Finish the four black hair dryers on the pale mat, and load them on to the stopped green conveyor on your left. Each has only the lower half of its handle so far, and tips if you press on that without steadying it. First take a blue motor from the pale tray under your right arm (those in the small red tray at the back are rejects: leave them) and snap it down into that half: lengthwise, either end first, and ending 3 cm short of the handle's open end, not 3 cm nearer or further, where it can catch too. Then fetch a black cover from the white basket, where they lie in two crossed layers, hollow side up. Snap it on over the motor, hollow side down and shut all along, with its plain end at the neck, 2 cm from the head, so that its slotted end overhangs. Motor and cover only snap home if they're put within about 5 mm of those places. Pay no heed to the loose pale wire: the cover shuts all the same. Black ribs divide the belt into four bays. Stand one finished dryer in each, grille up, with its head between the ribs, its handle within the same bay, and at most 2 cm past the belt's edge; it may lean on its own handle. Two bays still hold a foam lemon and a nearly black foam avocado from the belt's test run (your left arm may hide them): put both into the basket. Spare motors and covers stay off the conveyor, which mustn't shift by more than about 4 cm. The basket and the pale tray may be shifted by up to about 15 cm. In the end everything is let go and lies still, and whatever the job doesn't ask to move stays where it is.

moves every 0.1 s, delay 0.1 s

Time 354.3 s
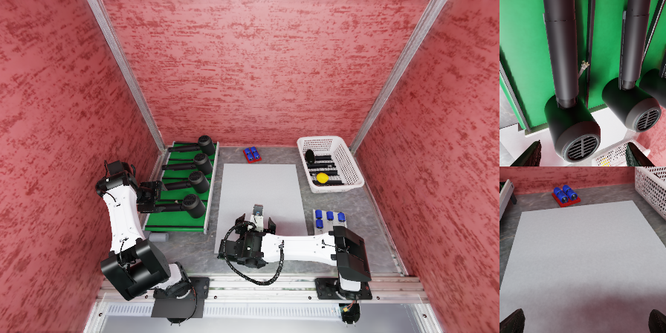C551 R511679333516543589599497484090 L420672344522589540499460591061

hold
hold
hold
hold
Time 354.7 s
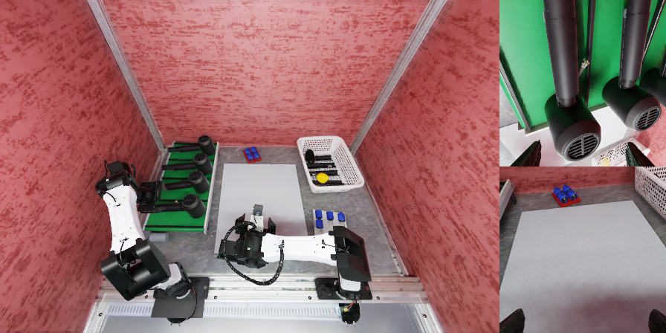C551 R511679333516543589599497484090 L420672344522589540499459591061

hold
hold
hold
hold
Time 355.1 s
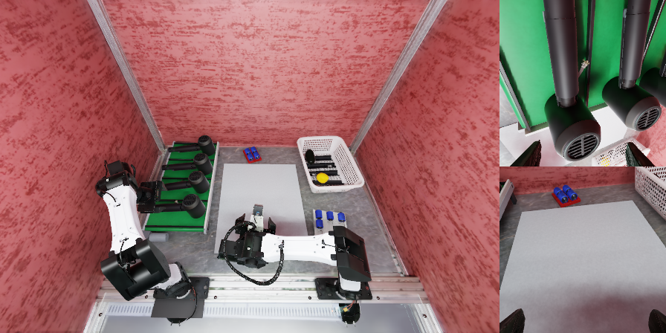C551 R511679333516543589599497484090 L420672344522589540499459591061

hold
hold
hold
hold
